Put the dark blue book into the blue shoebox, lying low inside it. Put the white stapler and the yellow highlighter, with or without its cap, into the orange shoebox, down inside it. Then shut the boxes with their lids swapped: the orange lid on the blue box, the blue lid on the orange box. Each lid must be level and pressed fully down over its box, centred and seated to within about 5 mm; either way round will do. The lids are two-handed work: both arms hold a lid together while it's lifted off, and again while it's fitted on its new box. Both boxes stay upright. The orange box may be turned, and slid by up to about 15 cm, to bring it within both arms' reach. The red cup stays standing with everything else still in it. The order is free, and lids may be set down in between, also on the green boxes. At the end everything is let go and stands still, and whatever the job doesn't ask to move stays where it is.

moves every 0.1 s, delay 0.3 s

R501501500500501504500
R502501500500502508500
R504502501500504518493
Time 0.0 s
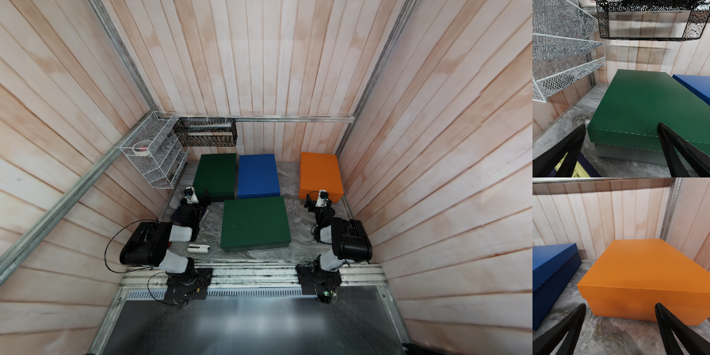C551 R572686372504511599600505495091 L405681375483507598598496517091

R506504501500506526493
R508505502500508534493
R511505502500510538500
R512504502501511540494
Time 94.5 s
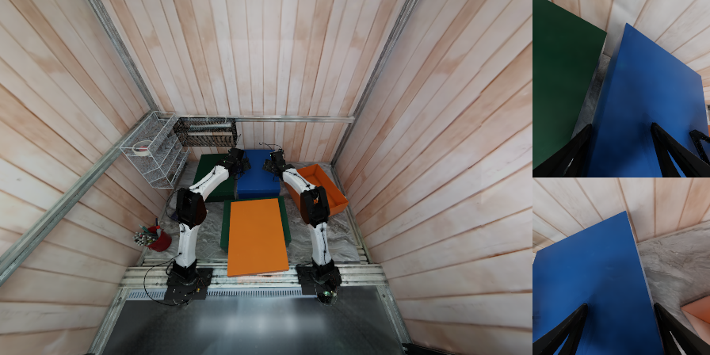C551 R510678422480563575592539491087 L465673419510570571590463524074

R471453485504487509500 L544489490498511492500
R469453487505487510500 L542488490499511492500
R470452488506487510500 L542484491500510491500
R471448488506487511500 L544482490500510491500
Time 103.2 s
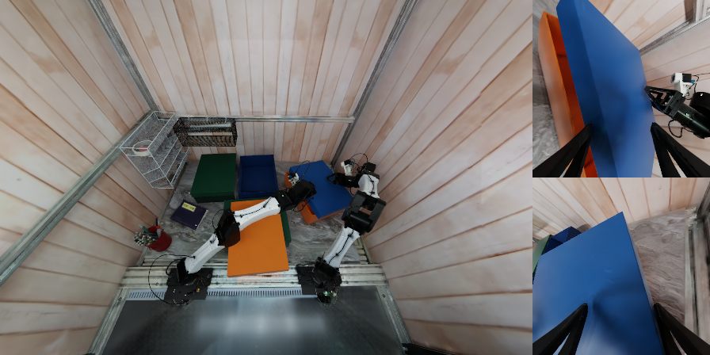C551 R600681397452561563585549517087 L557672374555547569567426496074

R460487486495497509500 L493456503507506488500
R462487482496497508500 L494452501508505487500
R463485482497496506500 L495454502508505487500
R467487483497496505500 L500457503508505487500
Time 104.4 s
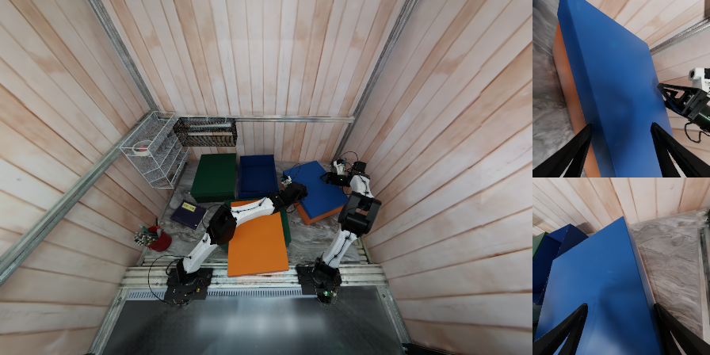C551 R592682398456562565588544518087 L549681376554550568569428498074

R475497483495495507500 L509469507507504489500
R475497482495495507500 L509472507507504489500
R475498482494495507500 L509474507507504489500
R475497482494495507500 L510474507506504490500
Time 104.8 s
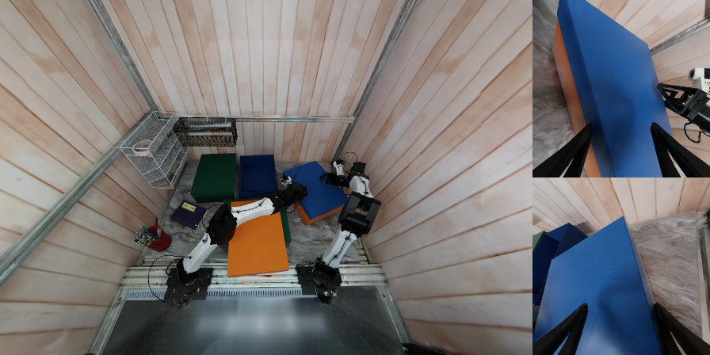C551 R592683398457562565589542518087 L549682376554549568569427498074

R475496483494495507500 L510472507506504490500
R475496483494495507500 L509471507506504490500
R475496483494495507500 L509471507506504490500
R475495482494495507500 L509471507506504490500
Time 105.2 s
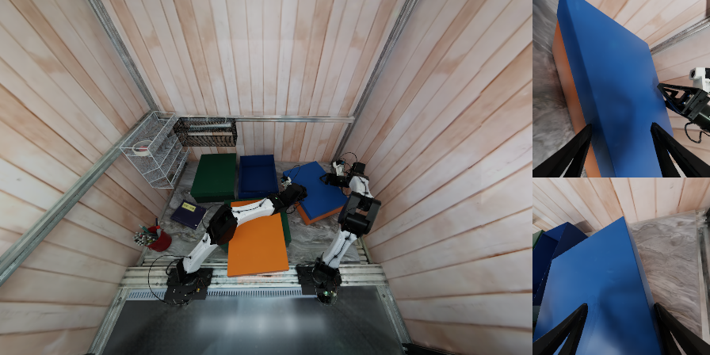C551 R592683398457563565589542518087 L549683375555549568569427497074

R475495483494495508500 L509471507506504490500
R475495482494495508500 L509471507506504490500
R475495482494495508500 L509471507506504490500
R475495483494495508500 L509471507506504490500
R478500482494495508500 L512473507506504490500
R481505482493495509500 L515474507506504490500
R484514481491495510500 L518477506506503490500
R488523479490496511500 L522479506507503489500
R487528479489496512500 L521484505506503490500
R485532479488496513500 L518488505505504491500
R485526481490497512500 L514490505505503492500
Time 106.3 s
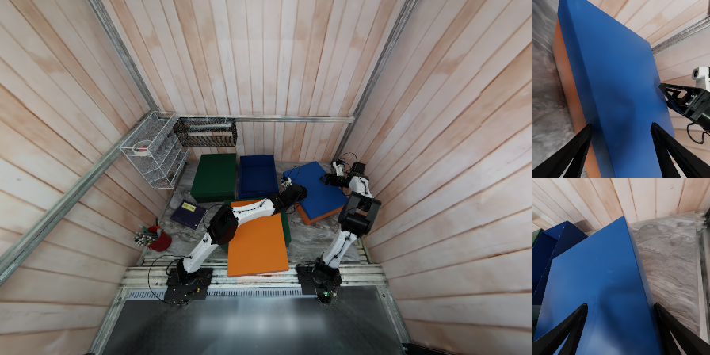C551 R593684398458563566589540519087 L550685376554549568569428498074

R487518484492497510500 L511492506504503493500
R491507487495498507500 L506489508504502494500
R495499490497499505500 L502486511505500494500
R498498493498500502500 L500489508505500495500
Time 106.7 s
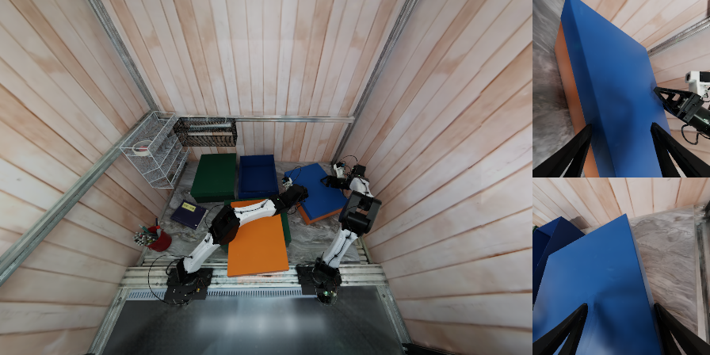C551 R595688397458563565589541519087 L551685376554548569568427497074

R502497496499501500500 L497492505505499496500
R503498496 L494495501504499497500
R504498497499501501500 L491496496503499498500
R504493497 L489486496
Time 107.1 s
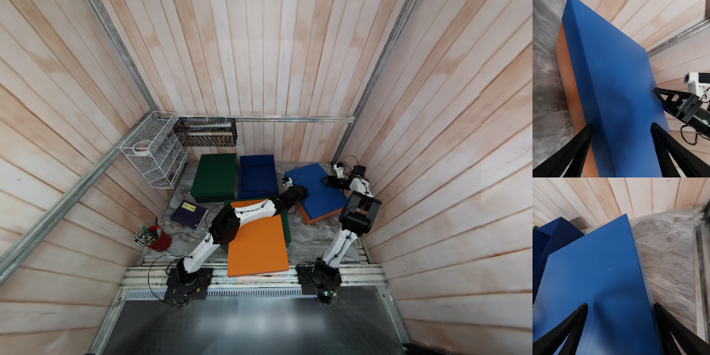C551 R595688398458563565590540518087 L551685377554546570567426496074

R505488498 L488468501503499497500
R506478498 L487451506503498496500
R507470498 L486443509503497497500
R506472497 L487446509503497498500
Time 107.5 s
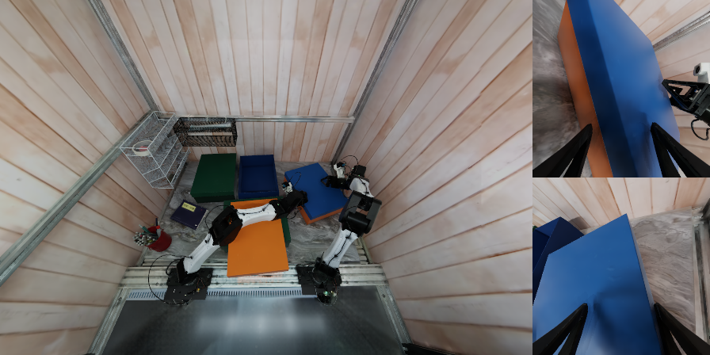C551 R595687398458563565590540518087 L551691373555547569568427495074

R505477494 L488450510502497498500
R503487492497501502500 L487460509502497499500
R503493492497501501500 L486468509502497499500
R503496493 L486472509502498499500
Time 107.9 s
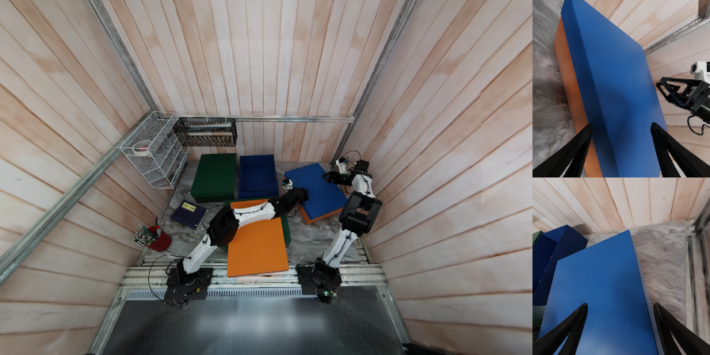C551 R596680399459562566590539519087 L552683373556545569566425495074

R504495494 L487472509502498499500
R505494495 L487472509502498499500
R505494496 L487472509502498499500
R504494497 L490473507503498498500
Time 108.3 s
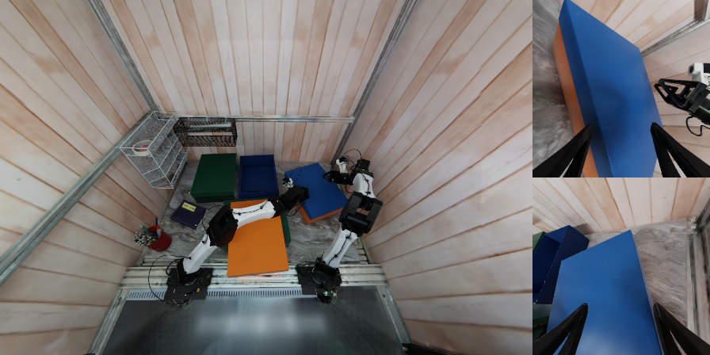C551 R596679399458563565590541518087 L552681373556545569566425495074

R504495498 L492479508503498498500
R504496498 L494490508
R503496498 L497501506
R502496499 L499506503
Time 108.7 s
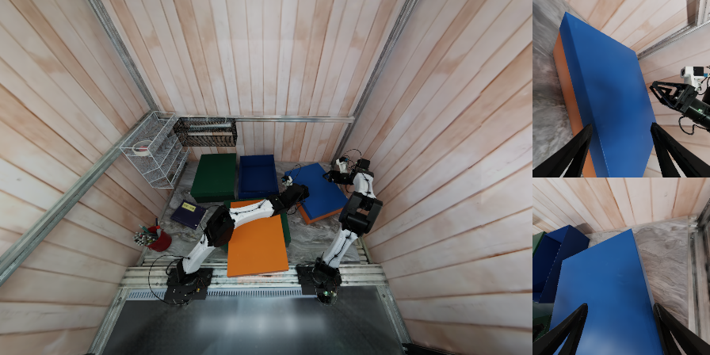C551 R596678398458564564589541518087 L550675373557544570565424495074

R500496500 L501507500
R500496500 L501507500
R500496500 L501506499
R500497500 L502506499
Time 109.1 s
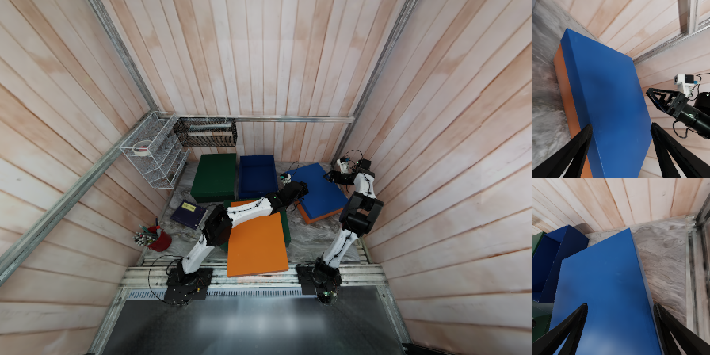C551 R596678397458564564589541517087 L549672375556542571564424494074

L502506499
L502506499
L502506499
L501506499
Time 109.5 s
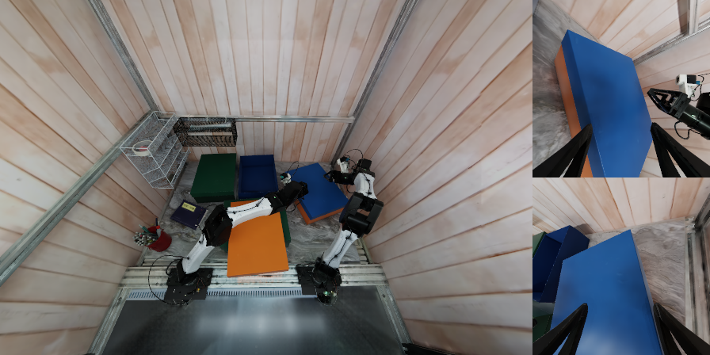C551 R596677397458564565590541518087 L549672375556542572565424494074

L501506500
L501506500
L501506500
L501506500
L500504501
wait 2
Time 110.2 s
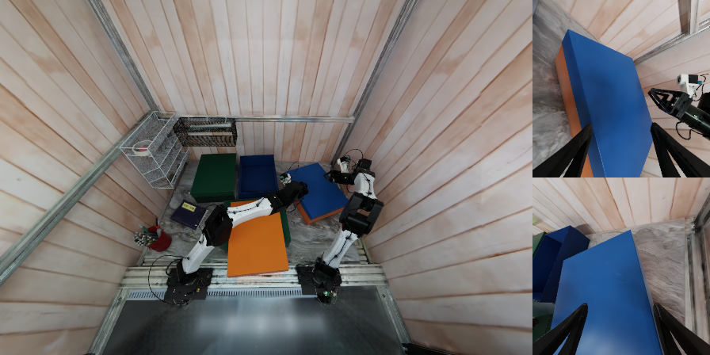C551 R596677397458564565590541518087 L549673375555542572565424494074

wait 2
L498492498
L496484496
R499501500 L488472494499501500500
R497500499 L481459492
R497500499499499500500 L479452491500501500500
R489495496498497498495 L468449492500503500500
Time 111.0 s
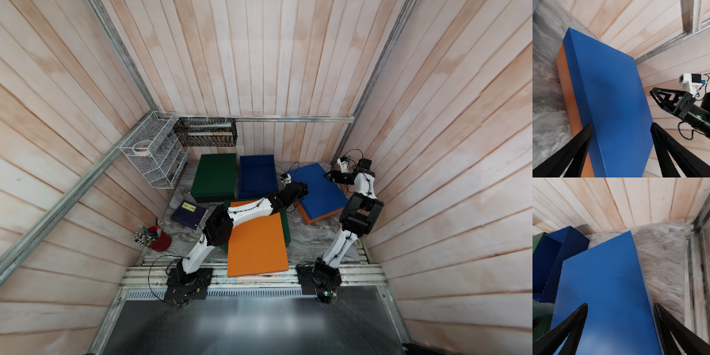C551 R597677398459563565590540518087 L548674375555544571566425495074

R483491494497495496495 L458456494500504502500
R479488493497494495490 L453469496499505504500
R471480491497492493490 L451480499498505505500
R467476489497491491490 L452486498497507505500
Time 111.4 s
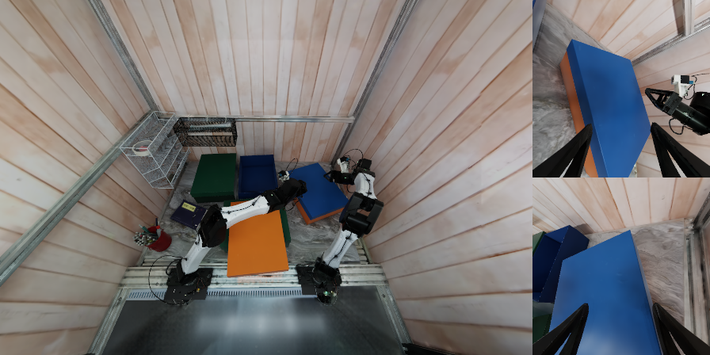C551 R596677397459564564590540518084 L544666373556544571566425494074

R466474487496490490490 L451490495497508506500
R474481489496492492490 L463489494498507504500
R475484487495492493490 L464486493499508503500
R474488485494492493490 L463486492499509504500
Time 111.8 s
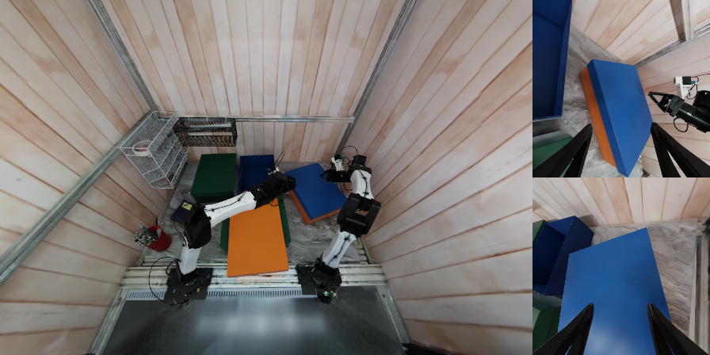C551 R587672396459569559591533525067 L527662375555549568571429494074

R468485484493491491490 L455489492498509505500
R473486486495493493490 L462487494498507503500
R474486483496493493490 L462488491498508504505
R475489479495493493491 L462491487498509505505
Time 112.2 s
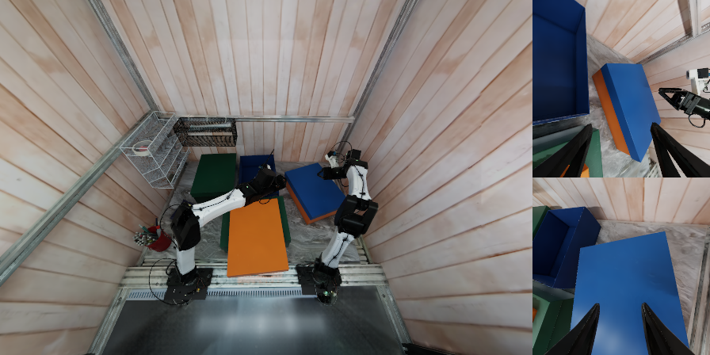C551 R579668394459575553591527532052 L516662376556553564574433491074

R471490477494492492495 L455495484497511507500
R476492482495494494500 L463494486498508505500
R475494479496494494500 L464492485498509505500
R477497476496495493500 L463495481497511506500
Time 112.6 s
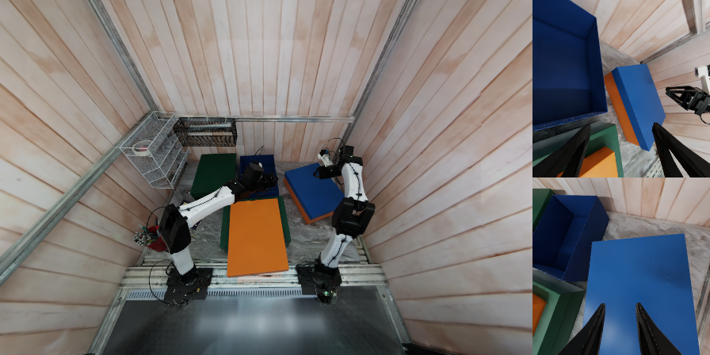C551 R570664390461579547590522538040 L504661376556557560576436489079

R473499472495494493500 L457498478496512507500
R476502476495495495500 L463497481496510506500
R477504476495495495500 L464497479496510506506
R478507475494495494500 L464498477496512506506
